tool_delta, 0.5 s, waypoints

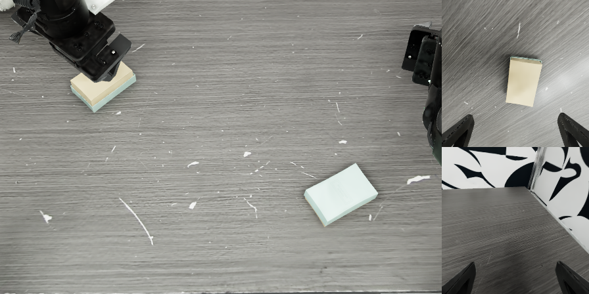R 342 637 503, 38 33 86, 92 -14 -35, 91. L -174 637 470, 1 99 17, 79 10 -61, 91. Camera 733, 1 89 46, 100 -2 0

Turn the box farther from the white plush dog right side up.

L507519516488483516500
